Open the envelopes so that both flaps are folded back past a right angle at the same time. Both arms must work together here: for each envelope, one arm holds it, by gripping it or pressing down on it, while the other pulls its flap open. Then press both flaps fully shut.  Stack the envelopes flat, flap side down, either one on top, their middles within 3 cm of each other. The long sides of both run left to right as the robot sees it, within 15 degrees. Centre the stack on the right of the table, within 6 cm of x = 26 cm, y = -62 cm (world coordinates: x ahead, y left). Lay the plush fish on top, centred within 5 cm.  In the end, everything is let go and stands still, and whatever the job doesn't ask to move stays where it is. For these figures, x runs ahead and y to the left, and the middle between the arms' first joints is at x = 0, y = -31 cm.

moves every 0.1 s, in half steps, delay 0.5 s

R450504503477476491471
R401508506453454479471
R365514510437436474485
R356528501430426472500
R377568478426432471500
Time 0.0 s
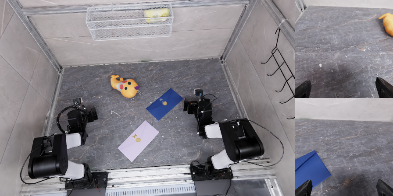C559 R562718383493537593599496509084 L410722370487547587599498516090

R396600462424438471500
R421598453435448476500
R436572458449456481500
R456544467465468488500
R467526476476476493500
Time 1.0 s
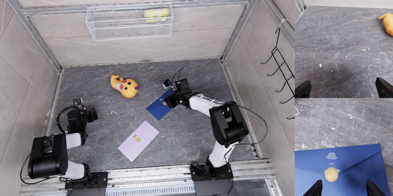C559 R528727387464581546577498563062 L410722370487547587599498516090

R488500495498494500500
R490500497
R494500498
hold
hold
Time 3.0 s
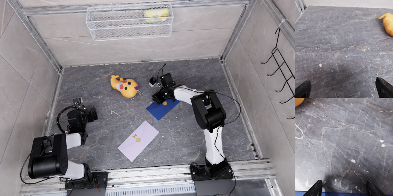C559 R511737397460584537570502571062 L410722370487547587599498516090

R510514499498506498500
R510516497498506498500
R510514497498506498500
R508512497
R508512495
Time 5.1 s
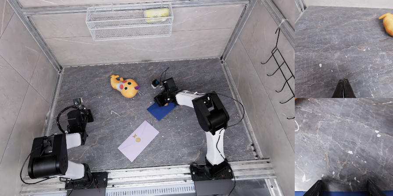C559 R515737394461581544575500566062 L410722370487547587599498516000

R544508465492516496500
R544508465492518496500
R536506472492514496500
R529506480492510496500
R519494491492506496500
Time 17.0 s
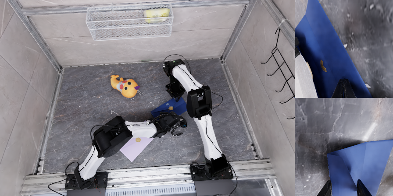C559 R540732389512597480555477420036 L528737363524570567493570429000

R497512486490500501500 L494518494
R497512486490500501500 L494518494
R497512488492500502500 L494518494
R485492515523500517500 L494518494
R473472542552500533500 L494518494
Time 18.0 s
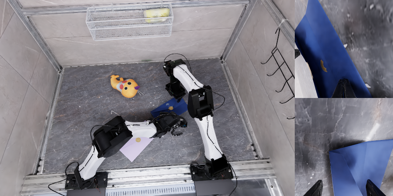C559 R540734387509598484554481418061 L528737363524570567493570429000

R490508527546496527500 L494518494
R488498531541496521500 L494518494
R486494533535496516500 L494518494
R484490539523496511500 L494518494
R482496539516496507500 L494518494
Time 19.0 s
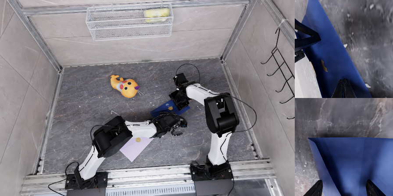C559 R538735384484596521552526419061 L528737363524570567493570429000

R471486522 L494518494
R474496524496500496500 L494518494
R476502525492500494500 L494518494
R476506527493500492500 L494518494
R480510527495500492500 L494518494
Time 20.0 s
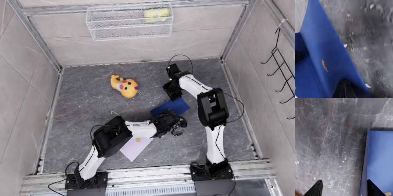C559 R529731396484597519553525419061 L528737363524570568493571429000

R489502521504500496500 L494518494
R493500516504500496500 L496496496
R495500510 L496474500
R511502485497500492500 L496454500
R526502464491500487500 L498432500
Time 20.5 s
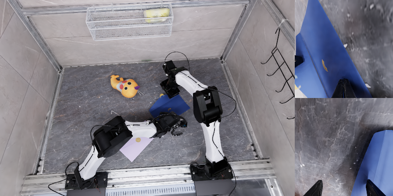C559 R527731400485597517553522418061 L528737363524570568493571429000

R528500462487500485500 L502424504
R526494468485498485500 L507414512506500494500
R517450487495498490500 L517414521511498489500
R510416501500498492500 L524414528515498483500
R508434504502498494500 L530414534519498479500
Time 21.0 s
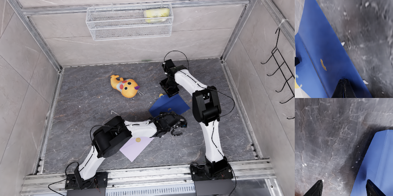C559 R528732398488599512553517417061 L526737361520575563488566426000

R508462498502498494500 L532414536521498477500
R510492493498498494500 L522410525519500479500
R508498497 L511408515519502479500
R506496502 L472406474513510483500
R504496506504498496500 L441398444511518483500
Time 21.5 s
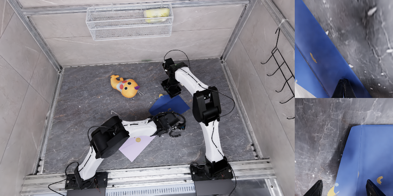C559 R529722396491599508554511416061 L523737359516579559484561422000

R487492489504496496500 L425396423509524483500
R470488470500494498500 L431398422511528479500
R432482428496490498500 L439418424511528479500
R402472394492486500500 L439440422509528481500
R386472371492486498500 L444456428509526481500
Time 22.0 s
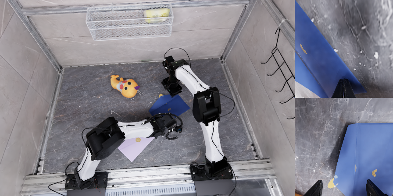C559 R530722394494600506554508416061 L509735347515585551477553419000

R384480367492486498500 L450464437509524481500
R394504369490490493500 L469468456511520481500
R403524376491492491500 L484470469513518481500
R417538391493494492500 L503468488515514479500
R428550403493496490500 L514464501517510479500
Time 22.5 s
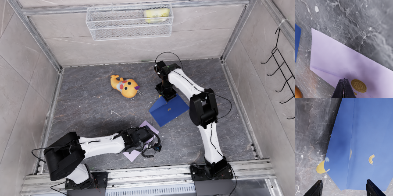C559 R516721381496600501563503422061 L488732325521589540464545418000

R444556426495498490500 L529458518519506477500
R453562443497500490500 L540454529522504475500
R470556462498502492500 L544452535522502475500
R480544475498504494500 L548450537524502475500
R491532487498504496500 L548450539524500475500
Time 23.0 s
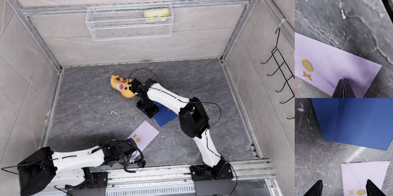C559 R495723355500600496573497432061 L474736311523592532454539420000

R498526496498506496500 L548450539524500475500
R500524498498504496500 L546452539522500475500
R500522498 L542460535519500479500
R502522498 L534468528515498483500
R500520498 L529476520511498487500
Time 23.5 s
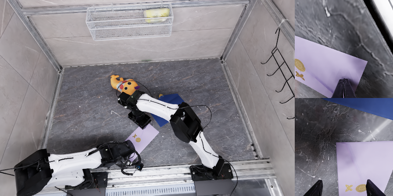C559 R488730347503600495575494434061 L473736310523592531453538420000

R500518498 L521482515507498490500
R500512498 L513488509502498494500
R500504498 L506494502
hold
L498504498
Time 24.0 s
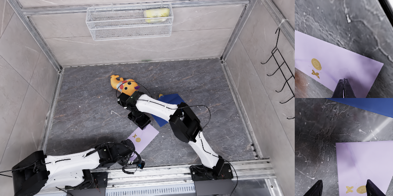C559 R488731347504600495574494433061 L477732313531587538456548424000

L496504498
L496504498
L498504496
L498504496
L498504498
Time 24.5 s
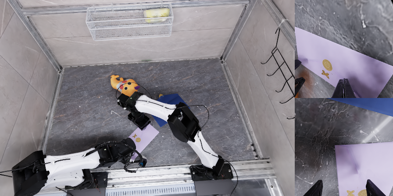C559 R488733347505600495573493432061 L480730315533586539458551425000

L496504498
L498502498
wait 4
R504500492500496500500 L506512492500506500500
R509502485500494500500 L513526485500510500500
R507508486502494500500 L511530487502508500500
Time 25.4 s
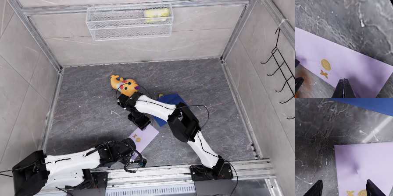C559 R488733347505600494573493432061 L479730314532586539458550425000

R496502498504496504500 L504532492
R488496507507496508500 L496534498
R487496511507498508500 L494534498
R489502509505498508500 L494534496
R489508509504498506500 L492534496
R489506509504498506500 L494524498
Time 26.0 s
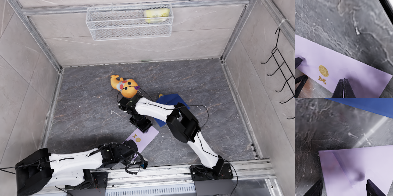C559 R491737343510599492574487434061 L481733313533587538455550426000

R489506509504498506500 L492520498
R489506509504498506500 L486520493
R489506509504498506500 L485520491
R489506509504498506500 L483520491
R489506509504498506500 L483520491
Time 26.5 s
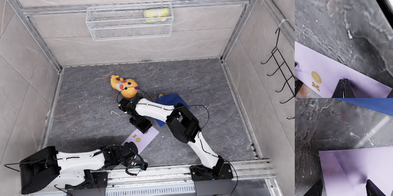C559 R490737344508599493574489433061 L482737313535585539456552427000

R489506509504498506500 L483520491
R489506509504498506500 L483520491496502506500
R489506509504498506500 L483520491494502506500
R489506509504498504500 L483520489494502508500
R490506507504498504500 L483520487494502508500
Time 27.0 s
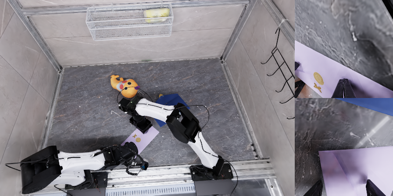C559 R490737344508599493574489433061 L482737313536584540457553427000

R492506507504498504500 L483520487494502508500
R492506507504498504500 L483520487494502508500
R492506507 L483518487494502508500
R494506508 L483520487494502508500
R494506506 L483520487494502508500
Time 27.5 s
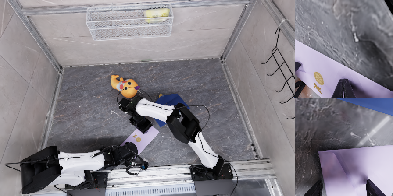C559 R490738344507600494574490433061 L483737313537584541457554428000

R496504504 L483518487494502508500
R500504502 L483518487494502508500
L483518487494502508500
R500504500 L483518487494502508500
L483518487494502508500
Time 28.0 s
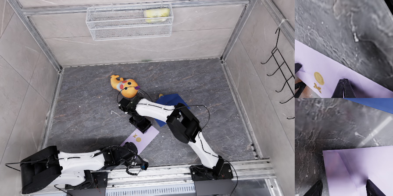C559 R489738345506600495574492434061 L483737313537584541457554428000

L483520487494502508500
L483518487494502508500
L483520487494502508500
L483518487494502508500
L483518487494502508500
L483520487494502508500
R500506500498500500466 L483520487494502508500
R500506500498500500466 L483518487494502508500
R506504496496500498482 L483518487494502508500
R506502494496500498491 L483520487493502510500
R506502494496500498491 L483518487494502508500
R506500494496500498491 L485516487494502508500
R506490496496500496490 L485516487494502508500
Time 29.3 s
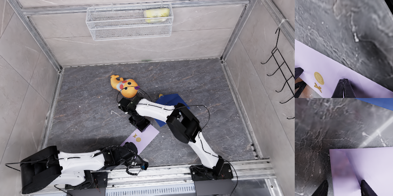C559 R488738345504600496575494434038 L483737314537583541457555428000

R504478496494500494490 L485516487494502508500
R504468496491500489490 L485516487494502508500
R504458496489502487490 L485516487494502508500
R504454496485502485490 L485516487494502508500
R504448496483502483490 L485516487494502508500
R504450494487502487490 L485516487494502508500
R504454492490502493490 L485518487494502508500
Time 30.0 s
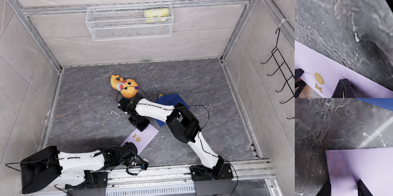C559 R488738345508600494575490435038 L483737314537583541458555428000

R507458490496504500490 L485518487494504508500
R506462492 L485518487494502508500
R504466492 L485518487494502508500
R504466492 L485518487494502508500
R504466492 L485518487494504508500
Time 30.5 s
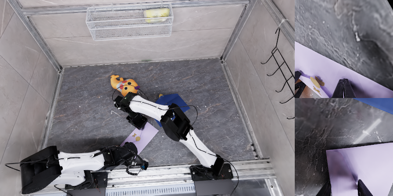C559 R487736346517598488575479437037 L483737314537583542458555428000

R504470492 L485518487494502508500
R504474494 L485518487494502508500
R502478496 L485518487494502508500
R500480496 L483518487493502510500
R498486498 L483518487493502510500
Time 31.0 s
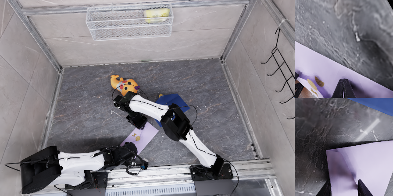C559 R488735346517598487575479437037 L483737314537583542458555428000

R496492500 L483518487493502510500
R494498500 L483518487493502510500
R494502502 L483518487493502510500
R494502502 L483518487493502510500
R494502502 L483518487493502510500
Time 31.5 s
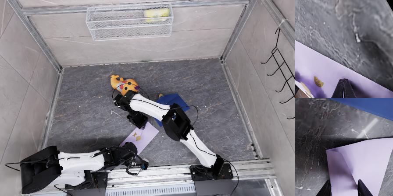C559 R489732345518597487574478436037 L483737314538583542458555428000

R494502502 L483518487493502510500
R494502502 L483518487493502510500
R494502502 L483518487493502510500
R494502502 L483518487493502510500
R494502502 L483516487493502510500
R494502502 L483518487493502510500
R494502502500500502525 L483518487493502510500
R494502502500500502525 L483516487493502510500
R498502504502500500517 L483516489493502510500
R505506508 L483516489493502510500
R507508508504500494500 L485516487494502508500
R508508506504498494500 L485516487494502508500
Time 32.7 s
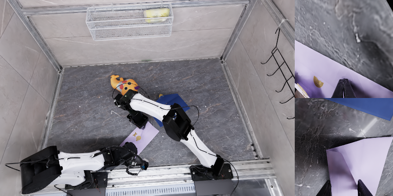C559 R489731344517597485574478436044 L483737314538583541458555428000

R508508506504498494500 L485516487493502510500
R508508506 L485516487493502510500
R485494517521500519500 L483516487493502510500
R462482528539500545500 L483516489493502510500
R467482516543500551500 L483516489493502510500
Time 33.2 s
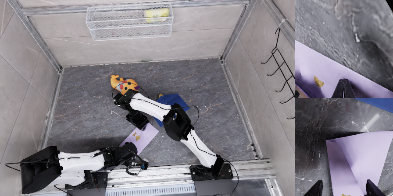C559 R487730344514598484574479436061 L483737314538583541458555428000

R465480512543502553500 L485516487494502508500
R466498506539500548500 L485516487494502508500
R474518498535500542500 L485516487493502510500
R478526501532500538500 L485516487493502510500
R476522503530500536500 L485516489493502510500
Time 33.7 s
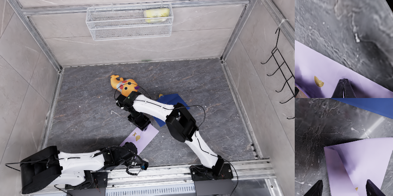C559 R489729345502600498575497434061 L483737314538583541458555428000

R473516508524500530500 L483516489494502508500
R475516509519500521500 L483516489493502510500
R471514512509498513500 L485516487493502510500
R473514512504498504500 L485516487493502510500
R469510516 L485516487494502508500
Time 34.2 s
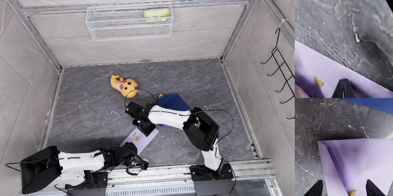C559 R491733341483597515573523436061 L483737314538583541458555428000

R465510520 L483516489494502508500
R465510516 L483516489493502510500
R469506510496498494500 L485516487493502510500
R474506506496498494500 L485516487494502508500
R476506505495498492500 L485516487493502510500
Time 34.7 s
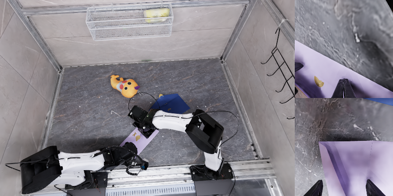C559 R488733343477595520571531437061 L483737314538583541458555428000

R478516505493498488500 L483516489493502510500
R478522505489498485500 L485516489493502510500
R478530507489498485500 L485516489494502508500
R482532505491498487500 L485516487494502508500
R484532505491498487500 L485516487493502510500
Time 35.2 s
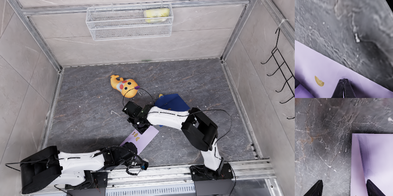C559 R481729347475595521571532437061 L483737314538583541458555428000

R486532505491498489500 L485516487493502510500
R483528509491498491500 L485516489494502508500
R485528509493498492500 L483516489494502508500
R486526507492498494500 L485516487493502510500
R488526503494498496500 L485516487493502510500
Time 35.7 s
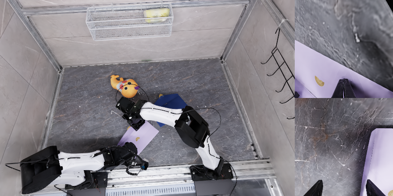C559 R475729351480596518572527436061 L483737314538583541458555428000

R496524498494496496500 L485516487493502510500
R500522494494496496500 L483516489494502508500
R521524477489496489500 L483516489494502508500
R539522460483496483500 L485516487493502510500
R541520458479498481500 L485516487493502510500
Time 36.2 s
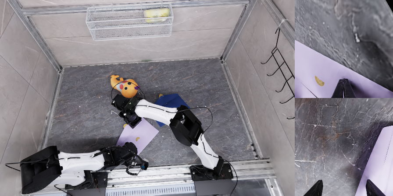C559 R471728353481597517572526436061 L483737314538583541458555428000

R537516460479498481500 L485516487494502508500
R524512471483498487500 L483516489493502510500
R511510481488498493500 L485516489494502508500
R503512486490498495500 L485516487493502510500
R501514488492498498500 L485516487493502510500
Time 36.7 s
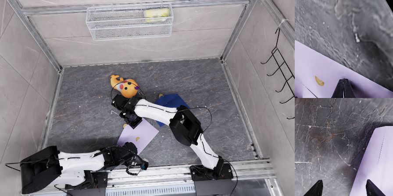C559 R476729350488599512574517435061 L483737314538583541458555428000

R499514490492498498500 L485516487493502510500
R497516492492498500500 L483516489494502508500
R496514494494498500500 L483516489494502508500
R498516496 L485516487493502510500
R500516496 L485516487493502510500
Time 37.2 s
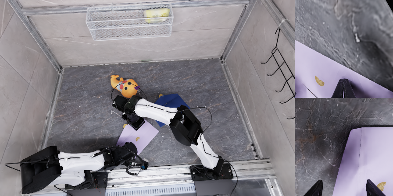C559 R478729348492599509575512435061 L483737314538583541458555428000

R500510498 L485516487493502510500
R500506500 L483516489494502508500
L483516489494502508500
L485516487493502510500
L485516487493502510500
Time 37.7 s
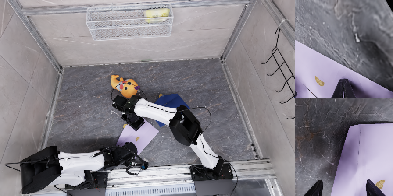C559 R478730347492599506575510434061 L483737314538583541458555428000

R515510491491500485500 L485516487494502508500
R527520482480500473500 L483516489494502508500
R525520484472500464500 L483516489493502510500
R525516484468500462500 L485516487493502510500
R521506485476498472500 L485516487493502510500
R523500487483500483500 L485516487494502508500
R533482482491500489500 L483516489494502508500
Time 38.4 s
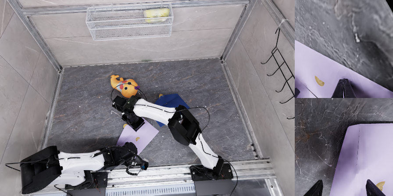C559 R477732347498600502575503434061 L483737314538583541458555428000

R529470484496500498500 L483516489493502510500
R531464482 L485516487493502510500
R529450482502500504500 L485516487494502508500
R523444483505502508500 L485516487494502508500
R521450483507502510500 L483516489493502510500
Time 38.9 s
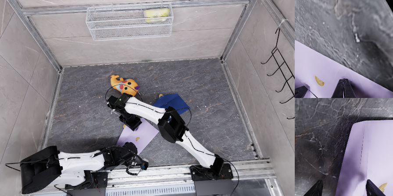C559 R477735346508599492575489435061 L483737314538583541458555428000

R523460479507502510500 L485516487493502510500
R525468478505502508500 L485516487493502510500
R525474478505502508500 L485516487494502508500
R523478477505502508500 L483516489494502508500
R526486476504502506500 L483516489493502510500
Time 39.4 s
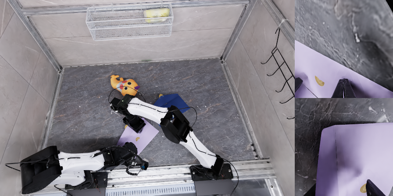C559 R484733341511599490575485436061 L483737314538583541458555428000

R524492473 L485516487493502510500
R511498481504502504500 L485516487493502510500
R507504484 L485516487493502510500
R505516486 L485494491493502510500
R505524488 L486472493493502510500
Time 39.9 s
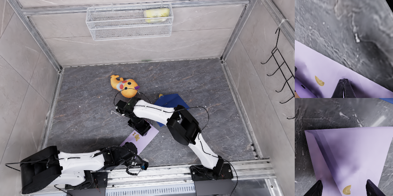C559 R491734337511599491575486436061 L483737314538583541458555428000

R505522490 L488450493494502508500
R507526488500502498500 L494430498
R509526489 L509422509
R509524489 L523418519509498491500
R509496489 L527434522511498489500
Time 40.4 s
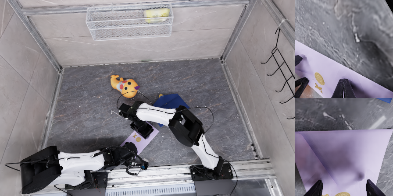C559 R492736336509599492576488436061 L481737312534586538455551427000

R507468488496502496500 L527448524511498487500
R508450497498502498500 L531452524511498483500
R510436503500502498500 L534450526513498481500
R535432542502508504500 L538448528513498479500
R561426578502514506500 L538448528515498479500
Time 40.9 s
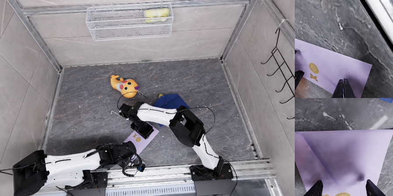C559 R492736336508599493576489436061 L477732309527590533450543425000

R583424613505520510500 L572442567519490479500
R588420628507520512500 L598444600519482481500
R585426621511514515500 L618458626521476485500
R579434615511510513500 L618470632521472487500
R579446613511508511500 L614480629521470485500
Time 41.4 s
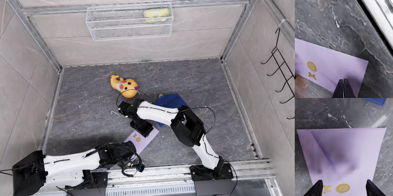C559 R494731340508599491574488434061 L477730310529590533451544425000

R579454617513510511500 L614488633521468485500
R579474613512508507500 L608500631521466485500
R578498607508508502500 L604510627521466487500
R563518588506506500500 L591516612519468487500
R552526571506504498500 L580520601517470489500
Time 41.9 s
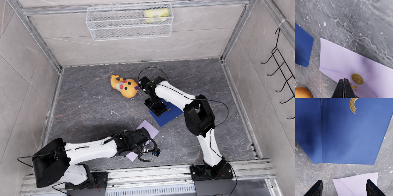C559 R512722368499600496563498422061 L499724330531584545463554424000

R537522552 L559520584515474491500
R527516548508500500500 L546520571512478493500
R516512535508500500500 L529518550510482495500
R511512523506500500500 L520514537508486495500
R505506516 L509510525506488496500
